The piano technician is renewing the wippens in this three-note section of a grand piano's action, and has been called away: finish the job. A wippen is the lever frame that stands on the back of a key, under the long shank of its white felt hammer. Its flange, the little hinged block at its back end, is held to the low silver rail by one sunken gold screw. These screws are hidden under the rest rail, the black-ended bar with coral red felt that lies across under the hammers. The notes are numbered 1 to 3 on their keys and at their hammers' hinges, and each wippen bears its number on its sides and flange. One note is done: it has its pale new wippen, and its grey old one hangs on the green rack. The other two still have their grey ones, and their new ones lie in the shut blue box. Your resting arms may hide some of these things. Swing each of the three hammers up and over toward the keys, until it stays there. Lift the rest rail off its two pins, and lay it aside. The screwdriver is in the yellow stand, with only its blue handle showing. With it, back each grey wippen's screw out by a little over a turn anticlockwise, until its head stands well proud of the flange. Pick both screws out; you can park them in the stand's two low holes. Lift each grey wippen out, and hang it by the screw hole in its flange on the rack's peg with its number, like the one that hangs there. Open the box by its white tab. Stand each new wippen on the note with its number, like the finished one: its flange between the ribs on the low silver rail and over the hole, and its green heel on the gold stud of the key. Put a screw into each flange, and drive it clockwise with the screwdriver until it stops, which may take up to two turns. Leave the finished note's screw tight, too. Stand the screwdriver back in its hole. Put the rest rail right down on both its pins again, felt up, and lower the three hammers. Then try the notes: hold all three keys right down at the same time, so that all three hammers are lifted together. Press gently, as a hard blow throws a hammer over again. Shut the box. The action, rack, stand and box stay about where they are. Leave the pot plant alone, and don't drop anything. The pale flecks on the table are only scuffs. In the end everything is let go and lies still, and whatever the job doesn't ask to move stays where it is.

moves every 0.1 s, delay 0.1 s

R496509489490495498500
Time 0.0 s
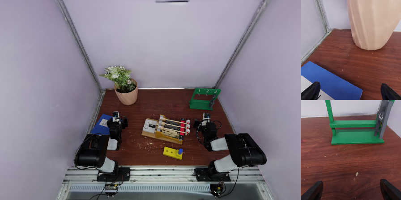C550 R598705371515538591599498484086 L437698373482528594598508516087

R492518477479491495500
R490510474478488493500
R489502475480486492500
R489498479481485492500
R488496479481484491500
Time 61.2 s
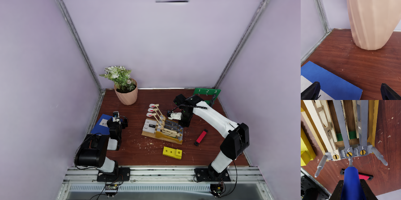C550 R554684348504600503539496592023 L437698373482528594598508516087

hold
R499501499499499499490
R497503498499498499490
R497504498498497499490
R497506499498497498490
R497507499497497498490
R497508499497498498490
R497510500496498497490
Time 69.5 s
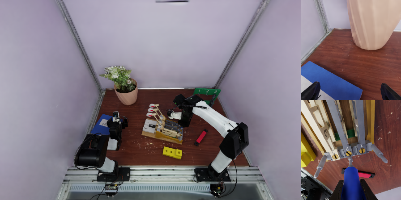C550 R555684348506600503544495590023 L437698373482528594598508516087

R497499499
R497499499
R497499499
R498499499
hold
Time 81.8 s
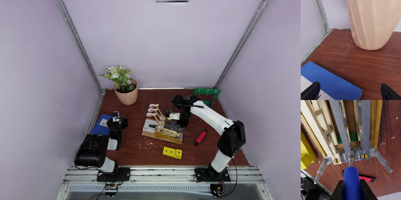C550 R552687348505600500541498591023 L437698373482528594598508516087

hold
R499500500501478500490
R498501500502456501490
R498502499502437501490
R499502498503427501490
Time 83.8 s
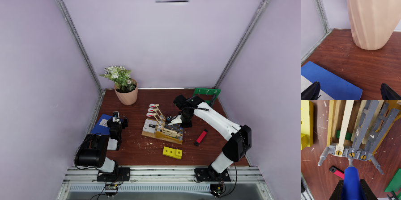C550 R552682346502600505508495600023 L437698373482528594598508516087

R502500501498582501490
R503501502498583501490
R504502502499584502490
R503503503499584502490
R504503504499584502490
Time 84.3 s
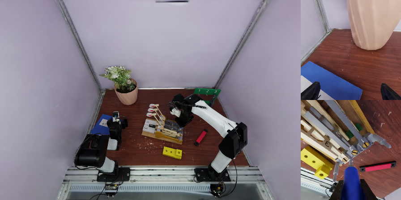C550 R552682346503600499586498551023 L437698373482528594598508516087

R505504504499584502490
R505504504499584501490
R506504504499584501490
R507505503499583500490
R507505503499561499490
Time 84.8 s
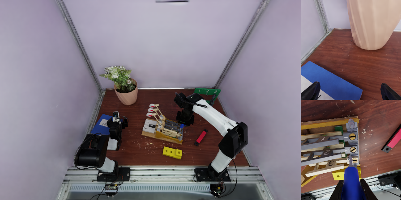C550 R552682346498600496590500457023 L437698373482528594598508516087

R506505502500539499490
R505503502501520499490
R505503502501511499490
R505503502501507499490
R505503502501504499490
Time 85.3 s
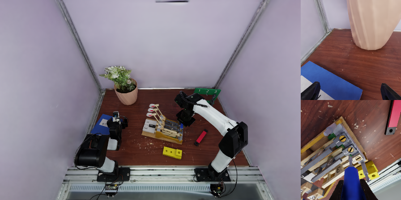C550 R552683346497600496566499425023 L437698373482528594598508516087

R505502502
R504500502
R503499501
R502498501
R502498500
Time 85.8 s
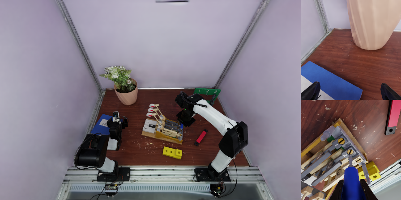C550 R553684347498600496563498423023 L437698373482528594598508516087

R502498500
R501498500
R501498500
hold
hold
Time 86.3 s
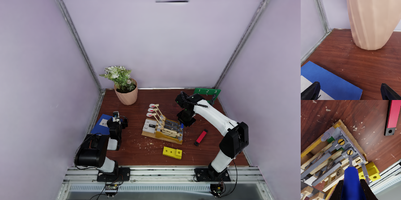C550 R554684347498600497563499423023 L437698373482528594598508516087

hold
R500494498500484500490
R501489496500469499490
R500486496500455499490
R499483498501448499490
R498485500501446499490
R498489499501445499490
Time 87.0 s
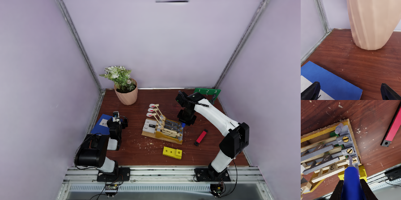C550 R554680347500600498588499452023 L437698373482528594598508516087

R496492499501444499490
R495495499500443498490
R494495500501442498490
R494496500501442499490
R494499501501443498490
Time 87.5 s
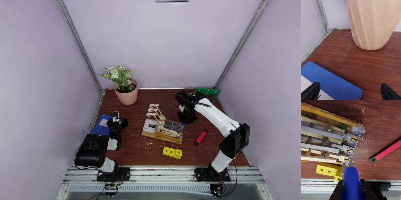C550 R554678347502600500599498514023 L437698373482528594598508516087

R493501502501445499490
R492503502501443499490
R491506503502442499490
R492512502501447499490
R494516500500453499490
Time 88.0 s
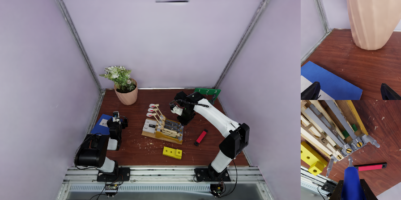C550 R554679348504600502570495571023 L437698373482528594598508516087

R495512500500468500490
R496508500500480501490
R496503501500489502490
R496502501500494502490
R496503500500496502490
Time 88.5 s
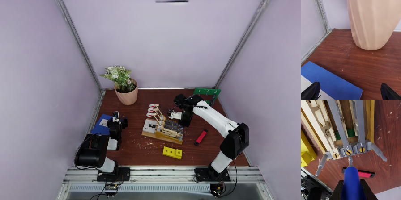C550 R555683348506600503544495590023 L437698373482528594598508516087

R497503499499497502490
R497503499
R496501499
R495501499
R495501499
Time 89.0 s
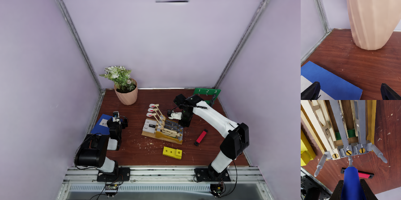C550 R555683348506600503542495591023 L437698373482528594598508516087

R496501499
R496501499
R497501499
R497501499
R498501499
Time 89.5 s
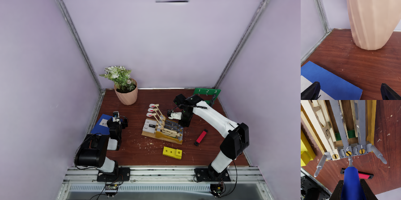C550 R554683348505600503541495591023 L437698373482528594598508516087

hold
hold
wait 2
R499502499
R498504499499500499490
R497505499
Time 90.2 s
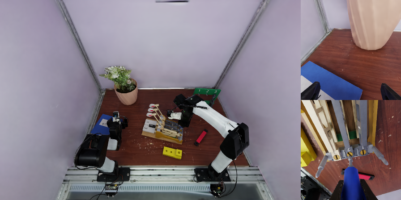C550 R554684348504600502541496591023 L437698373482528594598508516087

R496505499499501498490
R496507500498501498490
R496508500497501498490
R498510501497501497490
R497511502497502497490
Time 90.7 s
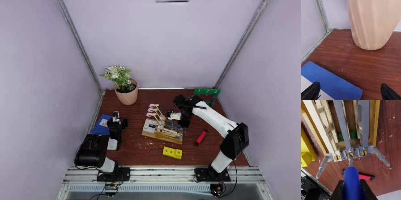C550 R553684347504600502540496591023 L437698373482528594598508516087

R498509501497502497490
R498507501498502498490
R498505501
R498504501
R498505501
R498505501
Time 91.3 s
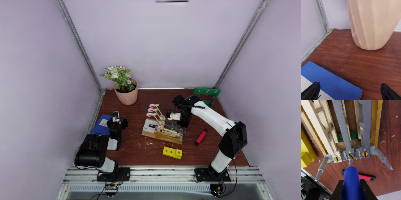C550 R553686347505600500541497591023 L437698373482528594598508516087

R498504501
R498502501
hold
hold
R499498501
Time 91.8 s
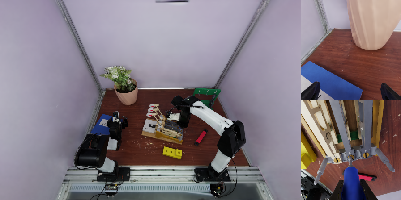C550 R553687348507600499542498591023 L437698373482528594598508516087

R499497501
R499497500
R499498500
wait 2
R498499500501477501490
R497499501503454502490
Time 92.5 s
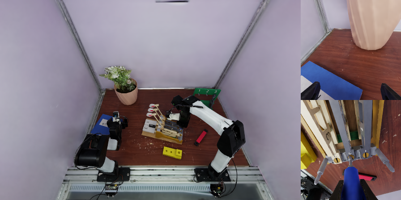C550 R553687348507600499541498591023 L437698373482528594598508516087

R498500499502436503490
R500500497502426503490
R501500496501421503490
R502500496500418502490
R501499497500439502490
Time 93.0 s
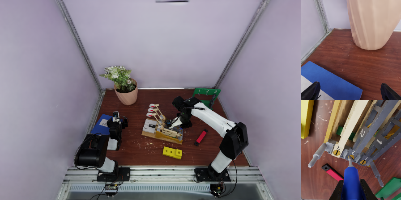C550 R553687347506600503470499595023 L437698373482528594598508516087

R501500497500461502490
R501500497500480503490
R501500498500490503490
R501500498500494503490
R500500497500496503490
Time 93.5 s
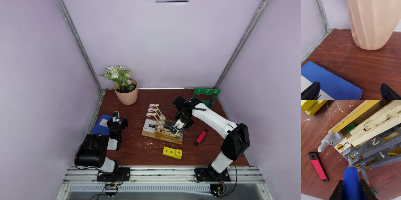C550 R553687347505600505435499576023 L437698373482528594598508516087

R500500497500498503490
R499500498
hold
hold
hold
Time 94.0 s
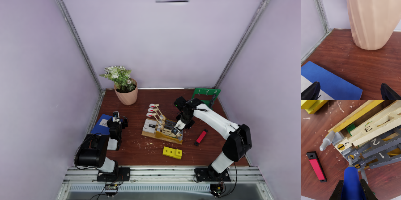C550 R554687347502600505433498574023 L437698373482528594598508516087

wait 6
R500490496502504502490
R501480494506508505490
R501481494505507504490
R504487497504505501490
R506499500502503496490
R507504502501502494490
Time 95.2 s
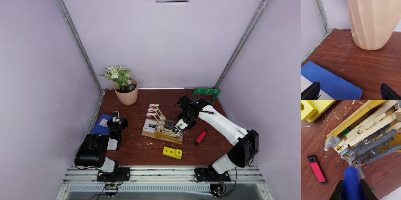C550 R552681345493599510437488577023 L437698373482528594598508516087

R508504503501502493490
R508504503501502493490
R508504503501502494490
R507504503500501494490
R506504502500501496490
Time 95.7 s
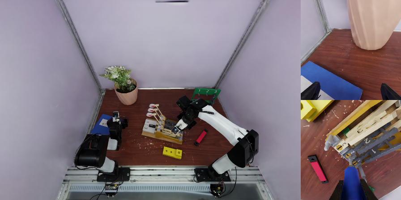C550 R552681345495599511438489578023 L437698373482528594598508516087

R504503501499500497490
hold
hold
hold
hold
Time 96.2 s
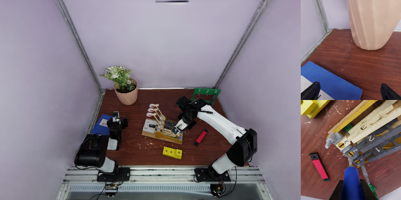C550 R554682345499599510438491578023 L437698373482528594598508516087

hold
R499499500499518502490
R499499500498536503490
R499499500498548504490
R499497502498553505490
R499497502498557505490
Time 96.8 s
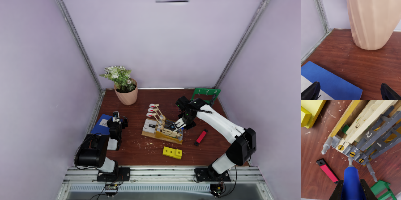C550 R554683345500600508463493593023 L437698373482528594598508516087

R498496503498560505490
R498497502498561505490
R498497502498561505490
R498497501499561505490
R497496502499561505490
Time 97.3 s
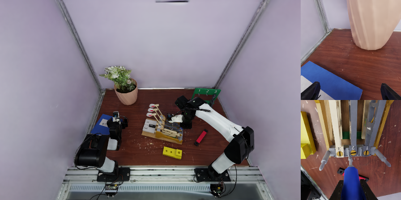C550 R554683345501600505530495595023 L437698373482528594598508516087

R497496502499561505490
R496496503499561505490
R496497503499562505490
R496497503499562504490
R497497504499562504490
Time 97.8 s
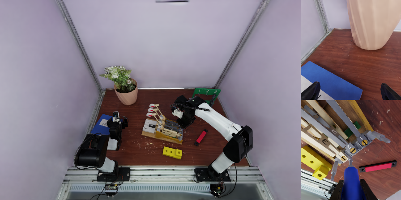C550 R554682344502600502585497552023 L437698373482528594598508516087

R497497504500562504490
R497497504500562503490
R498496504500562503490
R497496505500562503490
R497497506501563503490
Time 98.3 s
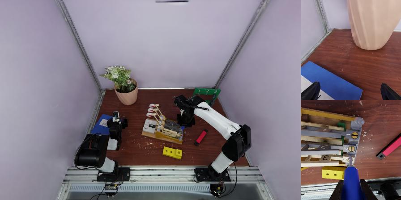C550 R553682344501600500599499483023 L437698373482528594598508516087

R498500507501557503490
R499504507501551502490
R500505507501535502490
R501505506501522501490
R501506506501512501490
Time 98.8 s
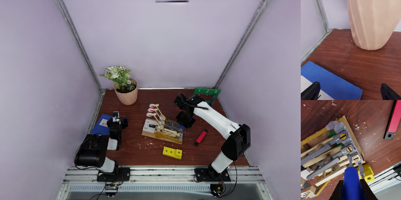C550 R552683344499600500573500432023 L437698373482528594598508516087

R501506505501506501490
R502507504501504500490
R502506504
R502505504
R501504504
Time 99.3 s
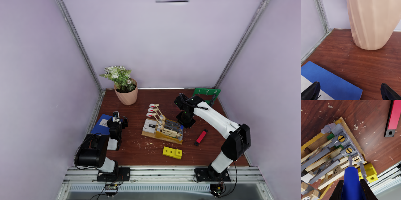C550 R553684345499600500569500428023 L437698373482528594598508516087

R501504504
R502503504
R502503504
R502502503
R501501502
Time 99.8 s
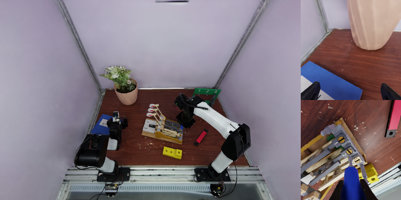C550 R553684345499600500568500427023 L437698373482528594598508516087

hold
hold
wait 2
R501500501500501500490
R502501502499503500490
R502502503499505500490
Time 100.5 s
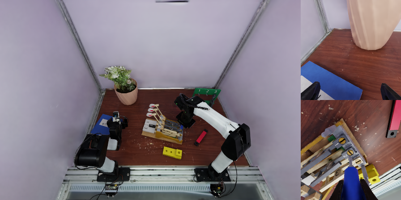C550 R553685346499600500567501426023 L437698373482528594598508516087

R501503504499505499490
R500503504499505499490
R500504504498506499490
R500503504499504499490
R499503504499503500490
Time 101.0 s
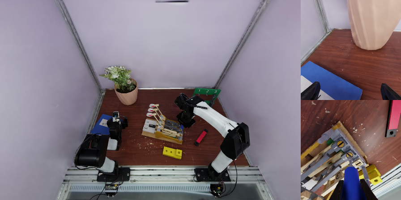C550 R554686346500600499562499422023 L437698373482528594598508516087

R498503504499501500490
R498504504498501499490
R497503504
R497503503
R498500503
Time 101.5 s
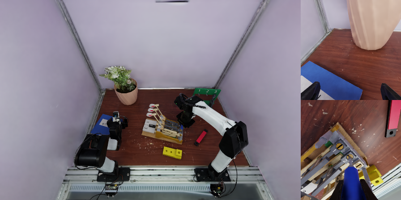C550 R554688347501600497561497421023 L437698373482528594598508516087

R498499502
R498499502
R498499502
R498499502
R498499501
hold
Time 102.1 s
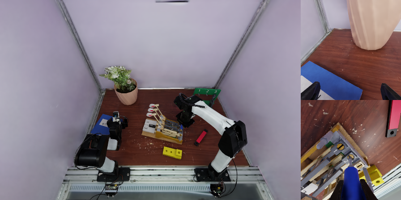C550 R554688347501600497561497421023 L437698373482528594598508516087

hold
R500499500500479500490
R500499499499458500490
R500499499498441500490
R501499499498431499490
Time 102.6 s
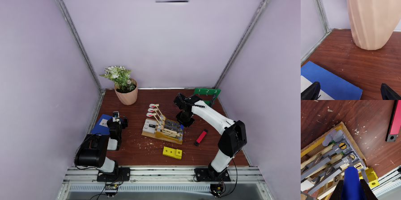C550 R554688348502600497574497433023 L437698373482528594598508516087

R501500498498427499490
R501499498498425499490
R500499498498426498490
R500499499499427498490
R500500499499425498490
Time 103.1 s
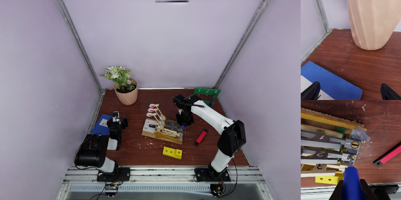C550 R554688348504600497600496508023 L437698373482528594598508516087

R500500500499423498490
R500499500500420499490
R500499500501418499490
R501499500501418499490
R501499499502419500490
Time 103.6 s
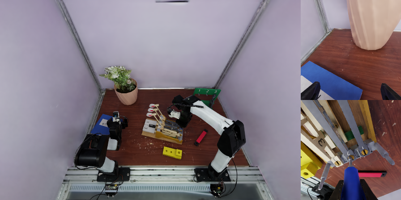C550 R553687348506600499556498583023 L437698373482528594598508516087

R502499499502421500490
R502499500503421501490
R502500500502422500490
R503500499502422500490
R501500498501442500490
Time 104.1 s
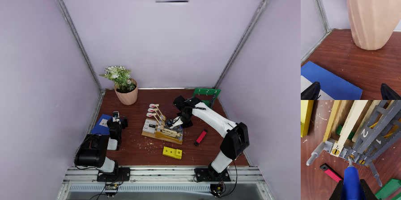C550 R554687348504600503468498595023 L437698373482528594598508516087

R501500498501463501490
R502490496504484503490
R503480493507496505490
R502481493507500505490
R501486493505500505490
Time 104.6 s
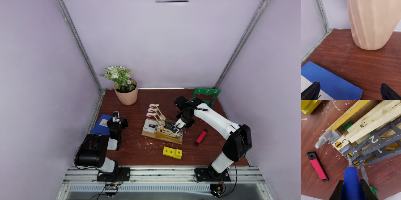C550 R554685348502600509438494578023 L437698373482528594598508516087

R502495492501522502490
R502501492497545501490
R501501492496563501490
R499501492495572502490
R496500492496576503490
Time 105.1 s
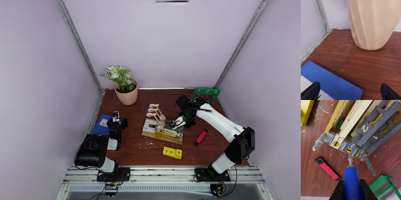C550 R555682348504599510473491596023 L437698373482528594598508516087

R495499491496579503490
R495499492496580503490
R495499494496581504490
R496501495497582504490
R497501495497582505490
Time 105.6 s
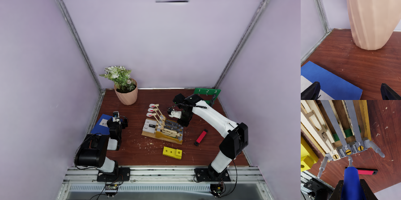C550 R554682348507600503562493578023 L437698373482528594598508516087

R496502496498582505490
R497502497498582505490
R497502498498582505490
R497502499498582505490
R498503499498582504490
